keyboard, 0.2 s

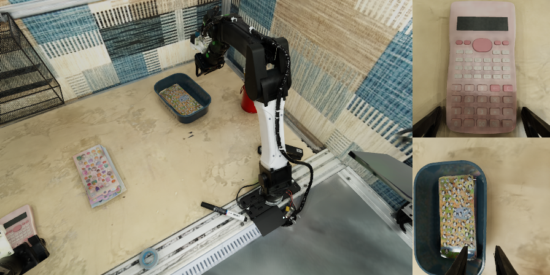R -18 562 717, -38 90 22, 78 18 60, 33. L -504 684 99, -34 82 47, 80 -1 60, 92. Camera 701, 0 81 58, 100 0 0

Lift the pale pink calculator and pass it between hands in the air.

R> a1
